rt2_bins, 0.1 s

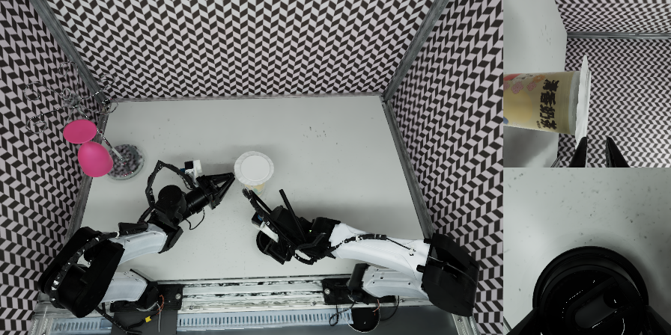R 140 -68 55, 22 36 -91, 86 -52 0, 70. L 290 56 180, 59 -81 -4, 4 -2 100, 14. Camera -88 5 927, 48 -1 -88, -3 -100 0

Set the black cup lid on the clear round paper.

0 131 127 139 127 128 125 73 126 134 129 129 128 131 216
